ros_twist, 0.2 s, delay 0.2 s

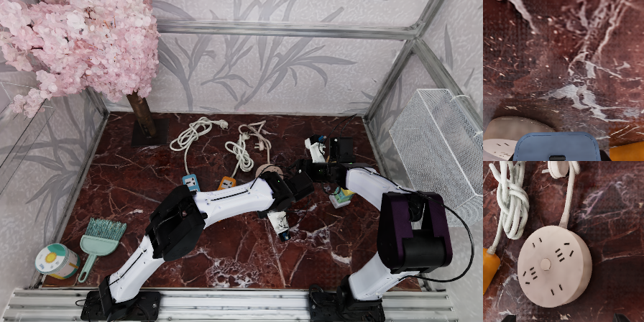R 393 -199 104, 47 55 -69, 23 -83 -51, 60. L 290 -102 69, 41 1 -91, -34 93 -14, 42. Camera -94 1 854, 57 -2 -82, 0 -100 2

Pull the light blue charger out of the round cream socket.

right_twist: {linear: {x: 0.000, y: 0.000, z: 0.000}, angular: {x: 0.00, y: 0.00, z: 0.00}}
right_gripper: {position: 0.060}
left_twist: {linear: {x: -0.004, y: 0.010, z: -0.033}, angular: {x: 0.03, y: 0.03, z: -0.02}}
left_gripper: {position: 0.029}
